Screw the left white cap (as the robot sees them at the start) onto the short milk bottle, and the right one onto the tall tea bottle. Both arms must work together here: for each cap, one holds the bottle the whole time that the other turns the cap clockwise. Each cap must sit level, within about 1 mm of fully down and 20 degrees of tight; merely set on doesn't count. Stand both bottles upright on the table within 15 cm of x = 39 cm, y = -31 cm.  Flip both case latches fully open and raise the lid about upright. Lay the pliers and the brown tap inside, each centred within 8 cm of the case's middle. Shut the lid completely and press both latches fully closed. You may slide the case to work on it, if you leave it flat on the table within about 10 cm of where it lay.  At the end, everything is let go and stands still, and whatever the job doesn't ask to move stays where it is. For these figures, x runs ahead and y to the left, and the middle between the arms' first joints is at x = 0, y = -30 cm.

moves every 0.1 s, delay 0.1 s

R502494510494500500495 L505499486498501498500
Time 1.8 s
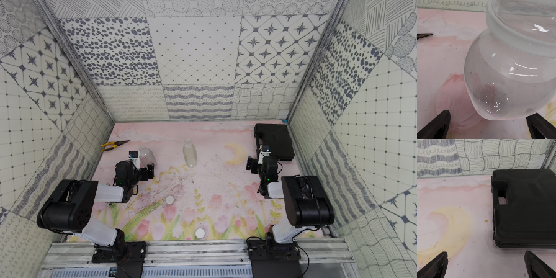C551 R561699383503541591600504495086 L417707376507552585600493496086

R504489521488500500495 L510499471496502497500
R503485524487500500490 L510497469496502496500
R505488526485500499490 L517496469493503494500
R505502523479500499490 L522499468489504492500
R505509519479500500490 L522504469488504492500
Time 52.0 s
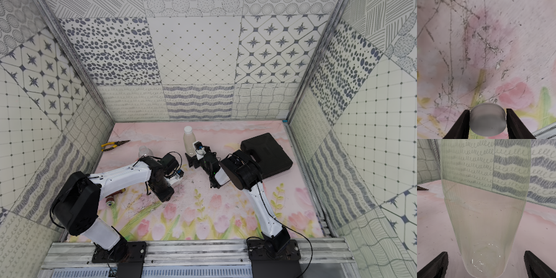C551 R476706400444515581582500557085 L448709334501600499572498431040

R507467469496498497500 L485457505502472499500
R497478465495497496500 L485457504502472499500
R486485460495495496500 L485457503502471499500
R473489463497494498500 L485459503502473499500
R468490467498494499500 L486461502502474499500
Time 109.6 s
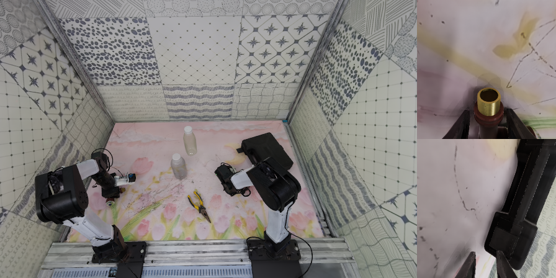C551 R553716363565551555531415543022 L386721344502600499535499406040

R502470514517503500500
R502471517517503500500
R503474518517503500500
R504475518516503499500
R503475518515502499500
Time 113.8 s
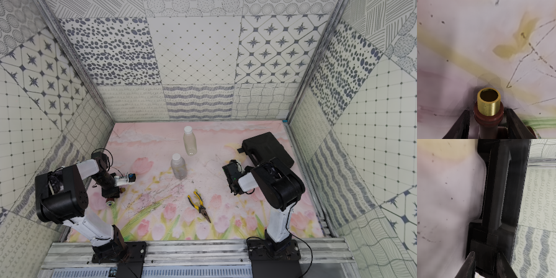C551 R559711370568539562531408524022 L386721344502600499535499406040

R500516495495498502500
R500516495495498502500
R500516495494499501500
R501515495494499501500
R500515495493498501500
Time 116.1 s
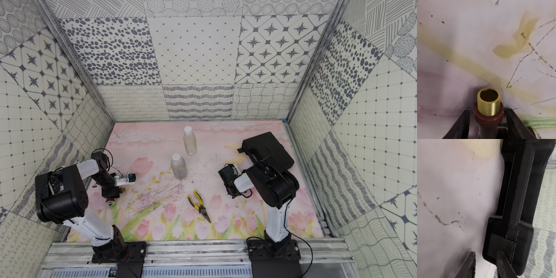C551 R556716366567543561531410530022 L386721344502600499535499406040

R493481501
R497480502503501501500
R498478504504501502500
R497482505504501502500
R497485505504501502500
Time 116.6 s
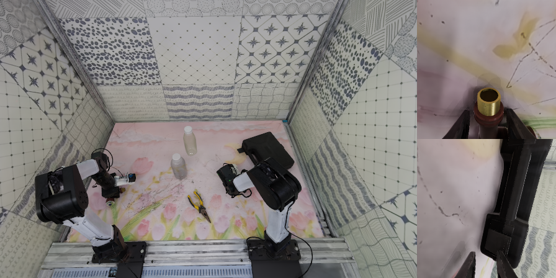C551 R555714365567544560531410532022 L386721344502600499535499406040

R497487504504501501500
R497488504504501502500
R497487505505501502500
R497487506505501502500
R497489505505501502500
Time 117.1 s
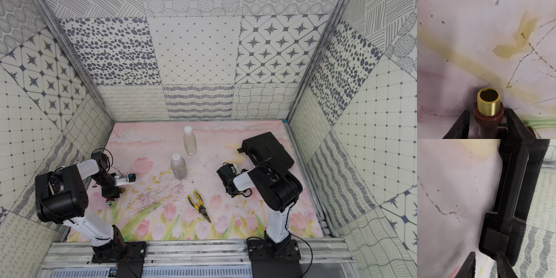C551 R555713365567545560531410532022 L386721344502600499535499406040

R498492503503500501500
R500496501
hold
hold
hold
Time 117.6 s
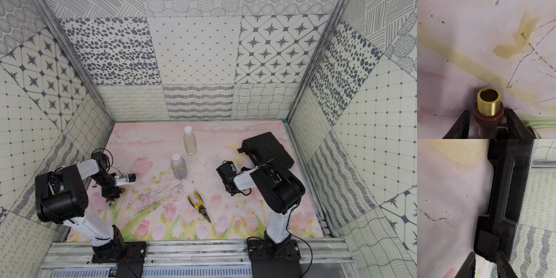C551 R554710367566544561533410529022 L386721344502600499535499406040

hold
R506500501
R511499503
R514500504
R516500504
R513502505
R510502505
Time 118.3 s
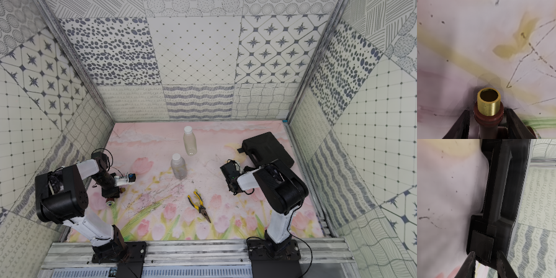C551 R558710368567542560532409528022 L386721344502600499535499406040

R506505505
R504507505
R503510504
R502512502
R502513501
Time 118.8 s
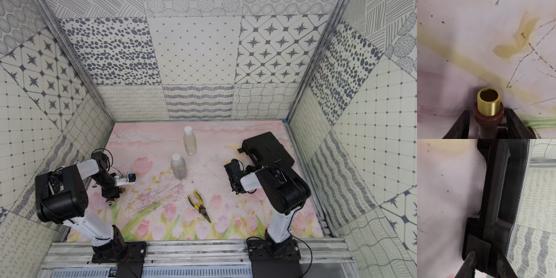C551 R560710369566542562531409528022 L386721344502600499535499406040

R501516499
R501519498
R501521497
R501519497
R501516497
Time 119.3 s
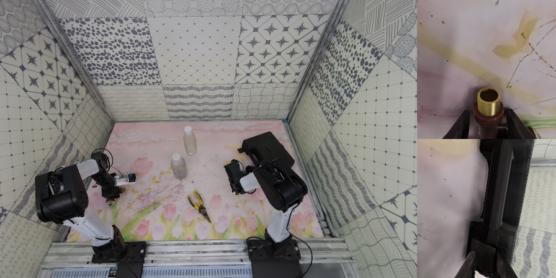C551 R560711370567541562532409527022 L386721344502600499535499406040

R501516496497499500500
R500516496496499501500
R500516496496499501500
R500516496495499501500
R500516496495499501500
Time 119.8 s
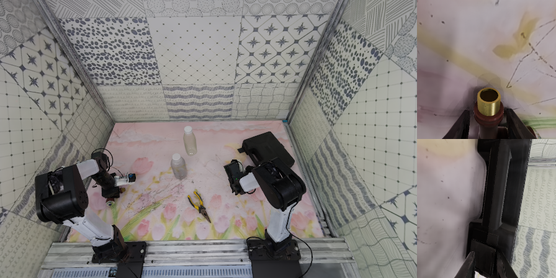C551 R560711370568539563531408524022 L386721344502600499535499406040

R500515495495498501500
R500514495494498502500
R500514495493498502500
R500514495493498502500
R500514495493498502500
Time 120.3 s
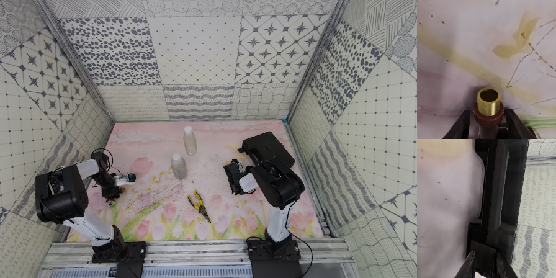C551 R561711371568537563531407522022 L386721344502600499535499406040

R499513495494498502500
R499514495494498502500
R499513495494498502500
R499513495494498502500
R499513495494498502500
R499513495494498502500
R498515495494498502500
R496516494494498502500
R494516493493498502500
R491516492493497502500
R490515491492497502500
R488515490492497502500
R486515489491497501500
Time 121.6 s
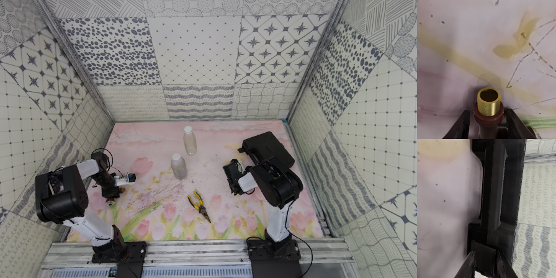C551 R560712370569536562532407519022 L386721344502600499535499406040

R485514489491496501500
R487510490492497501500
R489505491493498501500
R493492495497500501500
R494481500
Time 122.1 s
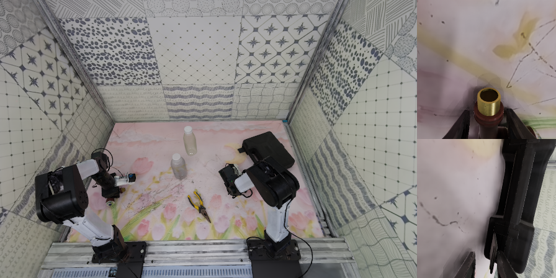C551 R556716366567544560531410530022 L386721344502600499535499406040

R495473502
R494465504505500501500
R494462506506500501500
R495461508507500501500
R496469507507500500500
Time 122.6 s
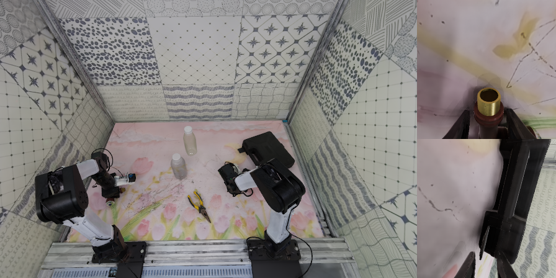C551 R556712365566546559532412534022 L386721344502600499535499406040

R496476506506500500500
R496480506506501499500
R496481507506500499500
R495480508507500500500
R495480508508500500500
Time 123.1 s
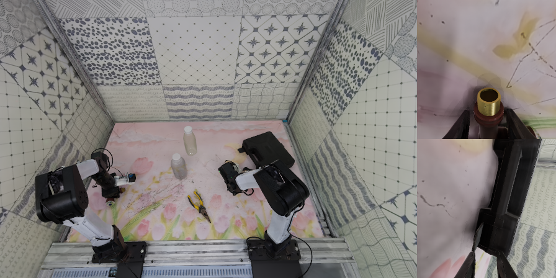C551 R556710365567547558532412535022 L386721344502600499535499406040

R496481508507501500500
R498485506506501499500
R501491503504501499500
R502496499
R502499499
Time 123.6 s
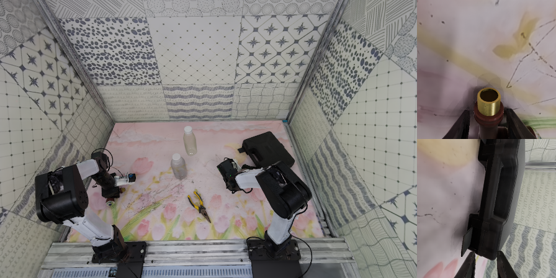C551 R554705367566544561532410530022 L386721344502600499535499406040

R502501499
R501502499
R501502498
R501502498
R501502499
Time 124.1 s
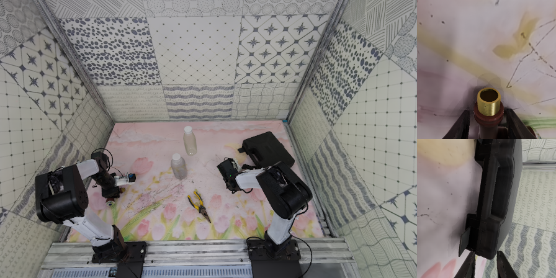C551 R555705367566543561532410528022 L386721344502600499535499406040

hold
hold
hold
R506501501
R512501503
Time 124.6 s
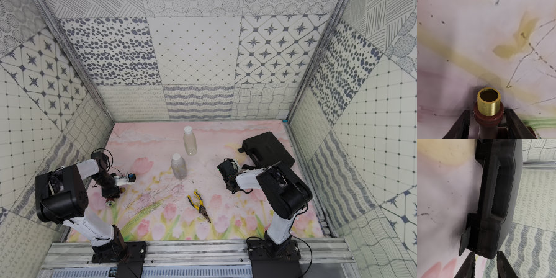C551 R555705367566543561532410528022 L386721344502600499535499406040

R514502505
R513503508
R505509508
R500515506
R495520504499498502500
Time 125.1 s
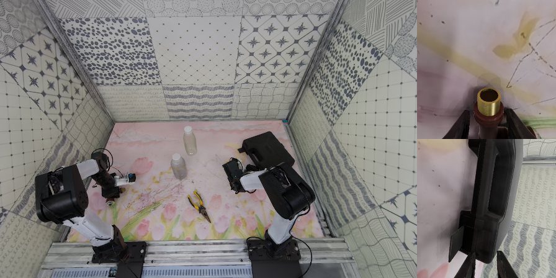C551 R560705368568541561531409527022 L386721344502600499535499406040

R495524502498498502500
R495521501497499502500
R496518501
R495516501
R494516502
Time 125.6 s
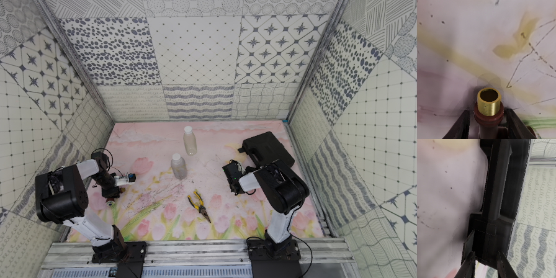C551 R560710368568541561530409528022 L386721344502600499535499406040

R494514502
R494514502
R494516501
R495516501
R495515501498498502500
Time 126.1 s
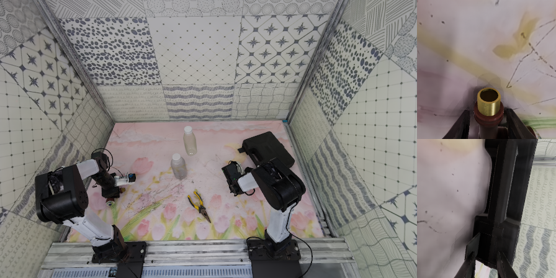C551 R559712368568541561531409527022 L386721344502600499535499406040

R496513500498498502500
R496512500497498502500
R496512499497498501500
R496512499496498501500
R497512499496498501500
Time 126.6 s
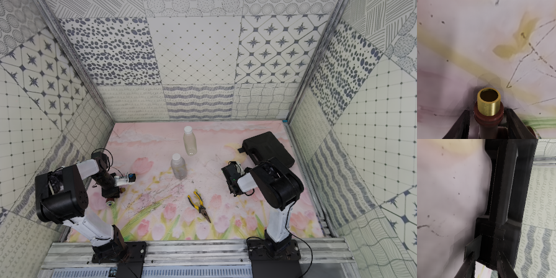C551 R559713368568539562531408525022 L386721344502600499535499406040

R497511499496498502500
R497511499495498503500
R497510499495498503500
R497510499495498503500
R497510499495498503500
R497510499495498503500
R497510499496498503500
R497510499496498503500
R497510499495498503500
R497510499495498503500
R494499499495498504516
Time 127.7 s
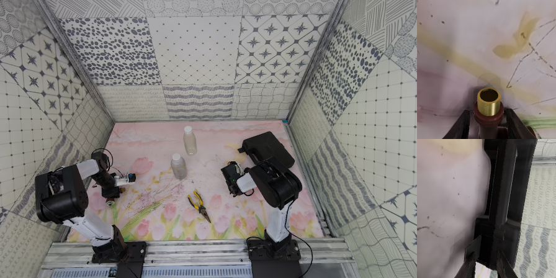C551 R559713368569538562529408524022 L386721344502600499535499406040

R490488499495498505516
R488483503495498511510
R487480506495498516500
R490476511497499519500
R494471516500501521500
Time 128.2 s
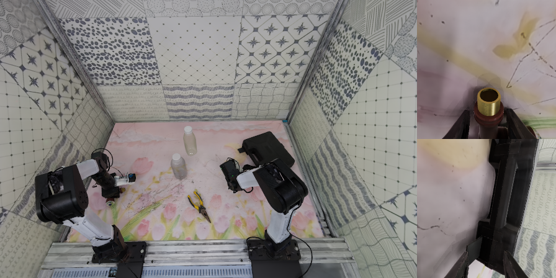C551 R555711370562550560538413532037 L386721344502600499535499406040

R498471520501502523500
R499472521501502524500
R498474521501501525500
R498474520502500526500
R498475519503500527500
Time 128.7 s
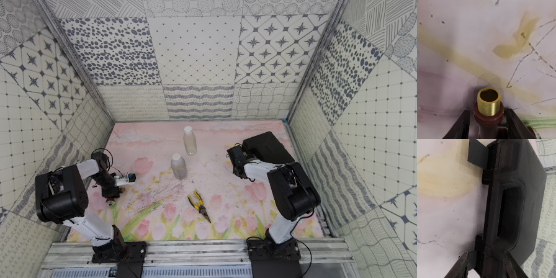C551 R553706376544570556562431536037 L386721344502600499535499406040

R498474520504500527500
R498474521504499527500
R497474522505499527500
R498474522505499527500
R498474522505499527500
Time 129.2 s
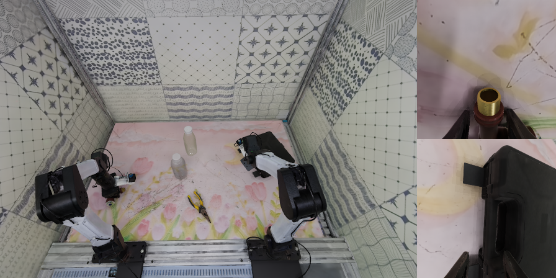C551 R554704382519583553582457538037 L386721344502600499535499406040

R498476522505499526500
R497479520505499524500
R497485517504499520500
R497487515503499517500
R498486516504499514500
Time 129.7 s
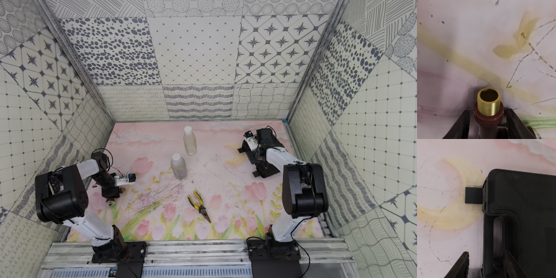C551 R554701388492584553591484538037 L386721344502600499535499406040

R500484517504500513500
R502484518505501513500
R503484515505501509500
R502485512505501505500
R502484511505501502500
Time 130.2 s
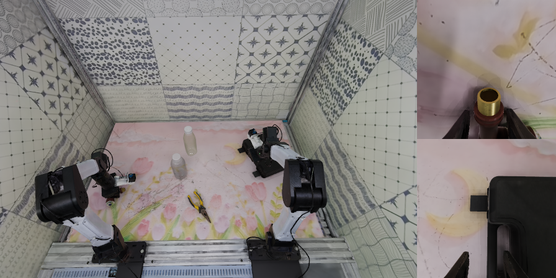C551 R554702390478583552592500539037 L386721344502600499535499406040

R503483511505502500500
R505484511505502499500
R505485510505502499500
R505487508504502499500
R504491505503502499500
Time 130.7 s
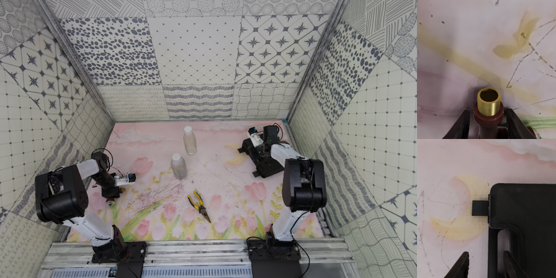C551 R553700392476581553592502539037 L386721344502600499535499406040

R504493504503502499500
R504494502
R503495502
R503495502
R502495501
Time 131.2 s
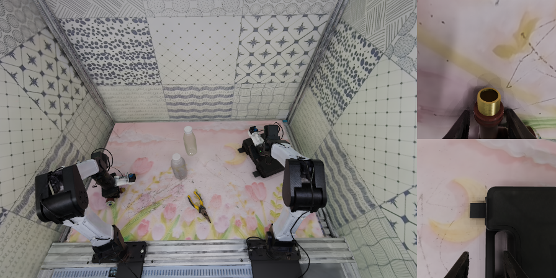C551 R554699393477581555593501538037 L386721344502600499535499406040

R501496500
R500498500
hold
R500502499
R500502498
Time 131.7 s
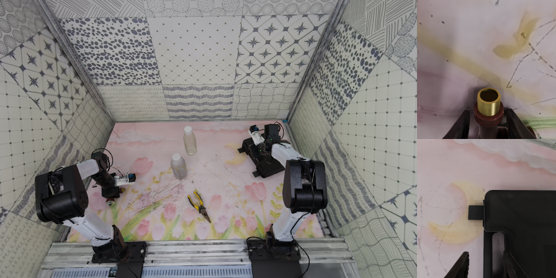C551 R554697393478580556593499537037 L386721344502600499535499406040

R500503498
R499503498
R499502499
R500502499
R500502499
R500502499
R499509500
R498516501499501500500
R498522501
R499525502
R500522502
R500520502
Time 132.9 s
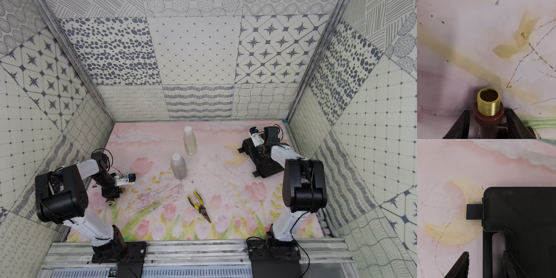C551 R554701393479579557593499536037 L386721344502600499535499406040

R500518502
R500519501
R499521500
R499521500
R500520500
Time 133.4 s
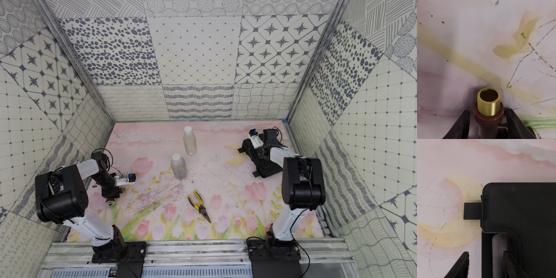C551 R554704394479579558593499536037 L386721344502600499535499406040

R500518500
R499515500
R499513500
R499512500
R500512499
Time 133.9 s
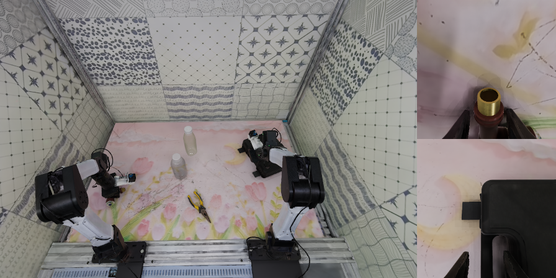C551 R554706394479579558593499536037 L386721344502600499535499406040

R499512498497501500500
R499512498497501500500
R499511498497501500500
R499507498
R499503499
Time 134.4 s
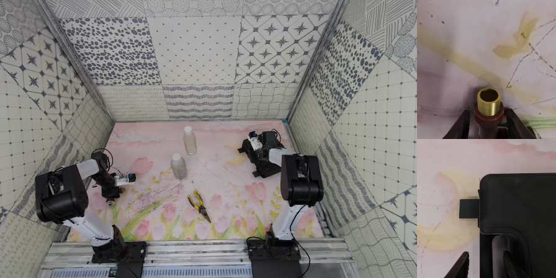C551 R555709394480580556594500535037 L386721344502600499535499406040

hold
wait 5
R500499500500500500492
R500499500500500500492
R500499500500499500484
R500499500500500500484
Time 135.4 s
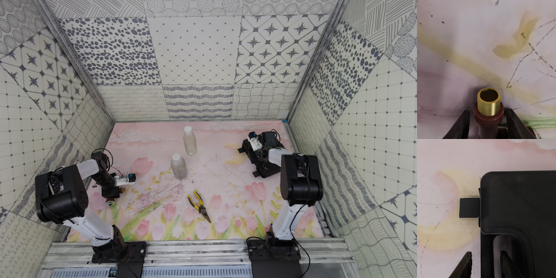C551 R555709394480580556594500535028 L386721344502600499535499406040

R500499500500500500485
R499500500500499501488
R498500500500499501489
R498500500500499501493
R498500500500499501493
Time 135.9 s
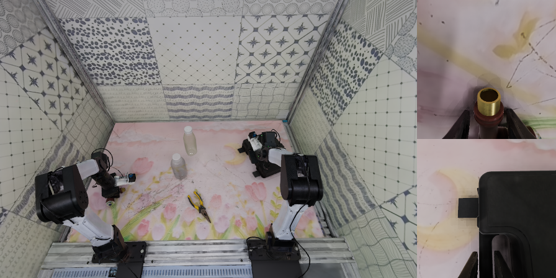C551 R555709394480580556594499534017 L386721344502600499535499406040

R496491504498501506493
R494483509496503511490
R491474514495506516490
R488468518495509520490
R486466519495511522490
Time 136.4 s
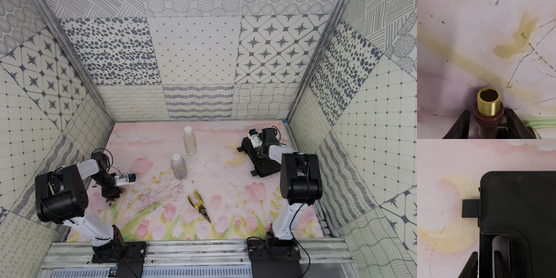C551 R553706396476581554595507532016 L386721344502600499535499406040

R486465520496512523490
R487464521496512524490
R487464520497512525490
R488463520497512525490
R489464519498512526490
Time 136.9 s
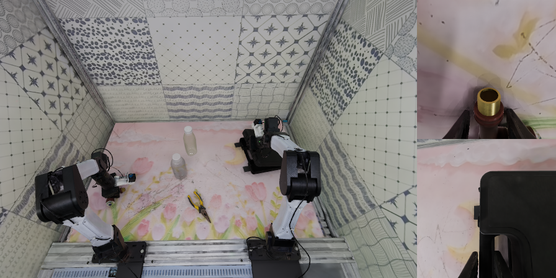C551 R551696403466577554594531515016 L386721344502600499535499406040

R490464518499512526490
R491464517499511527490
R492465517500511528490
R494465516500510529490
R497466514501509529490
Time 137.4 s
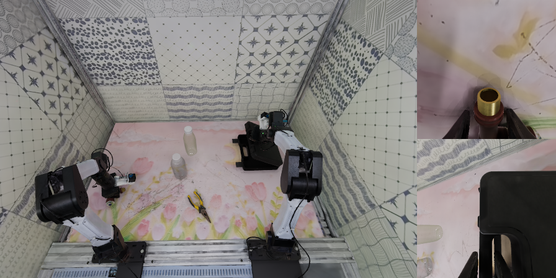C551 R551686408457569559585553500017 L386721344502600499535499406040

R499466512501508530490
R503467508501505530490
R507467505501504531490
R511469502502501531490
R514471500502499531490
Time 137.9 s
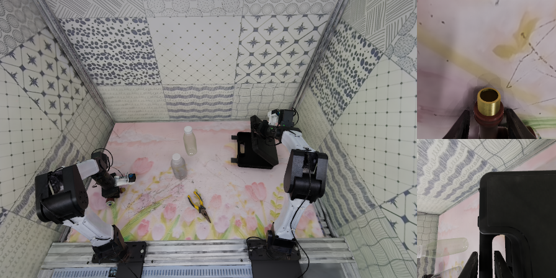C551 R556678412447554566566575492017 L386721344502600499535499406040

R517475498502497531490
R519478497502496530490
R520482496502496530490
R521485496502495529490
R520489496502495527490
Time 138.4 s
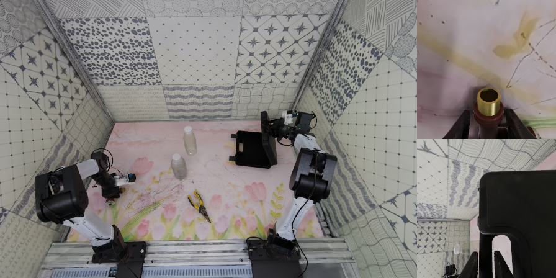C551 R568670412435531570538592493017 L386721344502600499535499406040

R517492496502495524490
R512495496501495520490
R504497497500495514490
R501498498500495512490
R501499498500495511490
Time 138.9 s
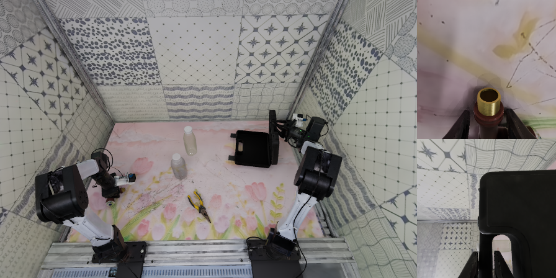C551 R577667412430513571515599497017 L386721344502600499535499406040

R502500497500495511490
R503500496499496510490
R502500496499496509490
R502501496499496508490
R501500497499496508490
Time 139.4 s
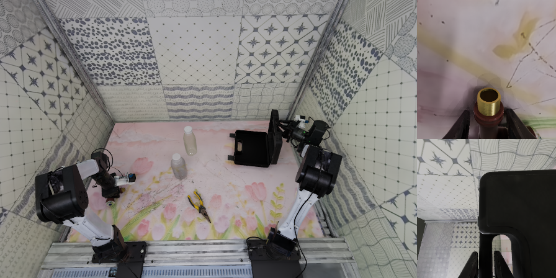C551 R581667411429504570504600498017 L386721344502600499535499406040

R498501497499496506490
R496501497499497504490
R494501497499497503490
R494501497498497502490
R494501498498497502490
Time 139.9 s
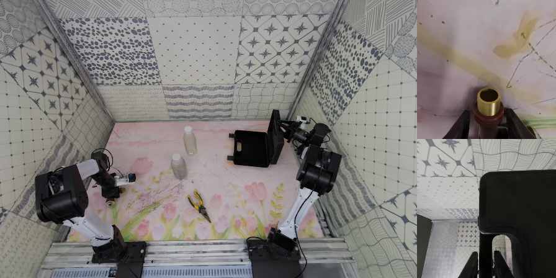C551 R582667411428500570499600499017 L386721344502600499535499406040

R494501498498497501490
R495501498498497501490
R495501498498497501490
R495501498498497501490
R495501498
R497501499
R498501499
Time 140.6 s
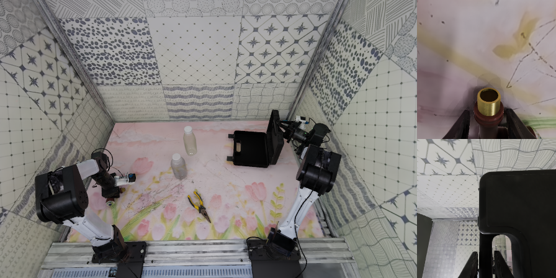C551 R581667411427500568499600499017 L386721344502600499535499406040

hold
hold
R499501499499500501514
R500501499499500501509
R503500499500500500507
